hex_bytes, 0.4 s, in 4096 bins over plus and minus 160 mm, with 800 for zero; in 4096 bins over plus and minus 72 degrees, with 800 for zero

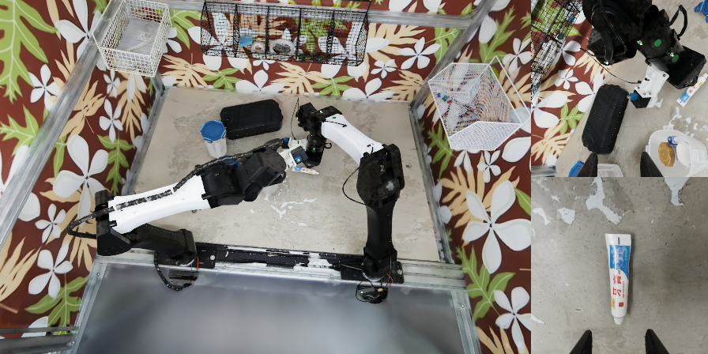R 176 867 522, 0 100 1, 29 -1 96, 39. L 38 636 411, 38 44 81, 47 67 -58, 30. Camera 944, 1 88 47, 100 -2 0

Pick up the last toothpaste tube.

7F48139D77EF80B7FD971800800800800800800924
